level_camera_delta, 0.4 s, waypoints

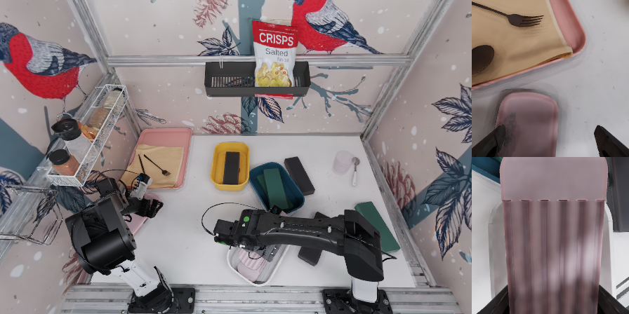R 79 775 282, 26 91 33, 79 0 -62, 75. L -350 830 456, 29 78 56, 92 -7 -38, 92. Camera 881, -1 77 64, 100 1 0

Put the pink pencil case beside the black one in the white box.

R504494502502499497493 L477488514510509505500
